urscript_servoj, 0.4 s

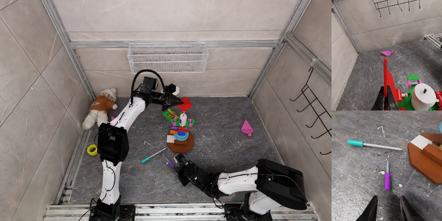R joints 67 89 25 26 21 15, 199 -2 53, 62 52 -58, 65 -76 1, 34. L joints -19 123 113 -28 67 48, 446 -14 280, -2 -97 -23, -98 7 -19, 2. Camera -122 67 897, 64 -1 -77, -1 -100 0
servoj([1.1736, 1.5613, 0.4313, 0.4456, 0.3619, 0.2679]) # right
rq_move(163) # right
servoj([-0.3320, 2.1480, 1.9746, -0.4931, 1.1776, 0.8306]) # left
rq_move(249) # left

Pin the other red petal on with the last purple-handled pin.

servoj([1.1696, 1.6447, 0.4419, 0.5513, 0.3796, 0.2736]) # right
rq_move(161) # right
servoj([-0.3225, 2.1518, 1.9563, -0.4990, 1.2022, 0.8401]) # left
rq_move(255) # left
